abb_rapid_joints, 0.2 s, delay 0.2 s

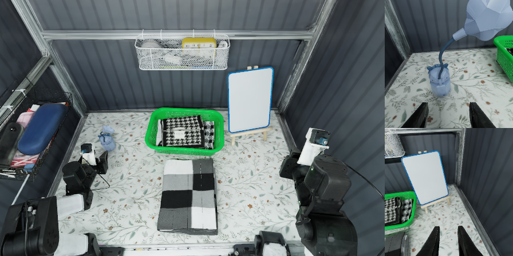R joints -8 37 74 -54 8 3, 193 -351 406, 92 -26 -29, -27 -96 -1, 22. L joints 12 81 17 49 13 7, 373 341 134, 97 -3 -23, -5 -100 -5, 48. Camera -122 -53 895, 64 -1 -77, -2 -100 -1
T_ROB_R: MoveAbsJ [-8.2,36.6,73.5,-53.6,7.8,2.7], vmax, fine, tool0;
T_ROB_R: g_MoveTo 21.5;
T_ROB_L: MoveAbsJ [11.6,80.6,17.4,49.2,13.2,7.2], vmax, fine, tool0;
T_ROB_L: g_MoveTo 48.4;

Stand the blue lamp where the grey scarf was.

T_ROB_R: MoveAbsJ [-16.8,36.4,71.7,-45.5,-1.5,-0.3], vmax, fine, tool0;
T_ROB_R: g_MoveTo 21.6;
T_ROB_L: MoveAbsJ [15.2,88.5,16.0,65.8,18.2,8.3], vmax, fine, tool0;
T_ROB_L: g_MoveTo 49.3;
